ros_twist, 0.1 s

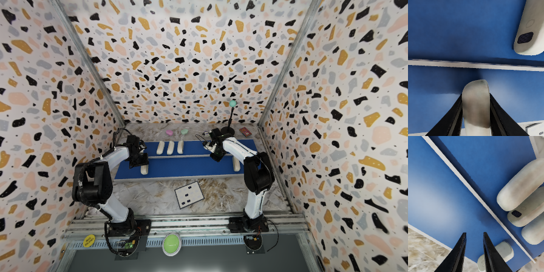R 363 -163 87, 21 2 -98, 76 -63 15, 28. L 342 302 57, 24 -9 -97, 11 -99 12, 36. Camera -139 -40 873, 66 -4 -75, -3 -100 3

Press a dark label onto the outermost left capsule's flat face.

right_twist: {linear: {x: -0.205, y: 0.186, z: -0.012}, angular: {x: -0.24, y: 0.30, z: 1.14}}
right_gripper: {position: 0.027}
left_twist: {linear: {x: 0.038, y: 0.001, z: 0.142}, angular: {x: -0.02, y: -0.14, z: 0.00}}
left_gripper: {position: 0.019}
